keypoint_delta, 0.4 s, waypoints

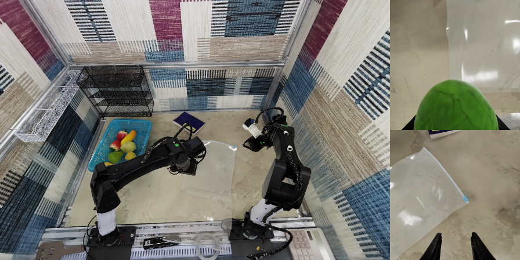R 252 727 483, -46 79 40, 77 13 63, 36. L -59 735 344, 4 98 18, 98 0 -20, 62. Camera 883, -2 79 62, 100 2 0

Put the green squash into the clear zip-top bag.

R500500500496500498503501503 L638529462498495524507495521
